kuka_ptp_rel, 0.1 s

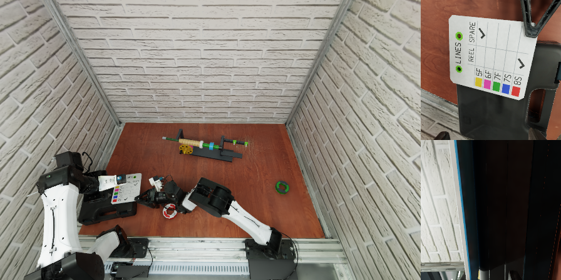R joints 64 148 79 66 -32 89, 189 279 57, -9 100 -3, -1 -3 -100, 30. L joints 27 58 61 -76 11 101, 186 360 204, 34 -4 -94, -91 -25 -33, 61. Camera -112 -58 881, 63 0 -78, 1 -100 0

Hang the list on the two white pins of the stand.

R: PTP_REL {A1 -0.15, A2 0.20, A3 0.27, A4 -0.41, A5 -1.04, A6 -0.04}
R: GRIP(30.0)
L: GRIP(60.1)
